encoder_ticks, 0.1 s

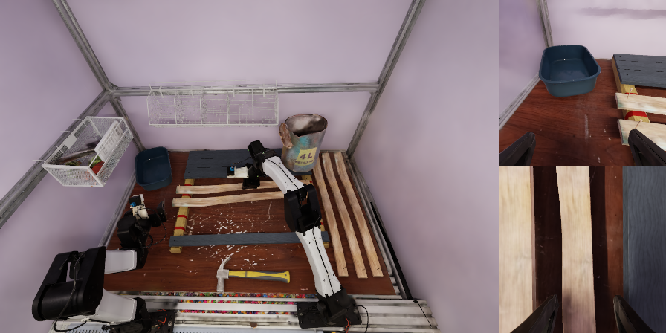R joints 20 143 131 -56 -24 -68, 512 -45 72, 18 48 -86, 98 -1 20, 50. L joints 6 88 18 56 1 -1, 387 338 114, 97 8 -25, 9 -100 2, 88. Camera -85 -61 878, 65 -2 -76, -5 -100 -2
2276,3680,3541,1406,1780,1270,50,2118,3055,2257,2689,2058,2037,88

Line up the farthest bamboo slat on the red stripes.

2277,3677,3536,1414,1782,1271,50,2118,3055,2257,2689,2058,2037,88
